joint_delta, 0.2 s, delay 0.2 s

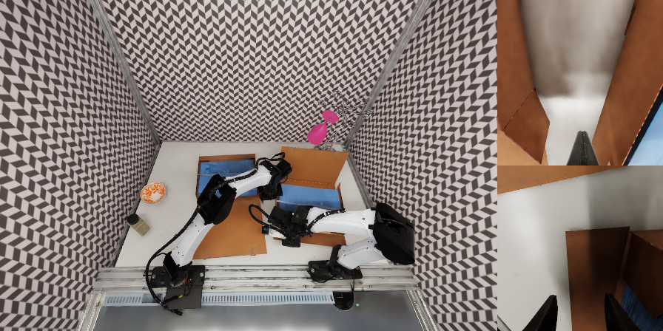R joints 60 79 39 -48 9 -22, 127 -136 36, 15 -3 -99, 98 -14 16, 42. L joints -52 133 113 -60 -1 -55, 310 -79 48, 11 -12 -99, 5 -99 12, 0. Camera -172 59 889, 63 -4 -78, -4 -100 2

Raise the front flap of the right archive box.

R494496486511499499500 L512475463515502510500
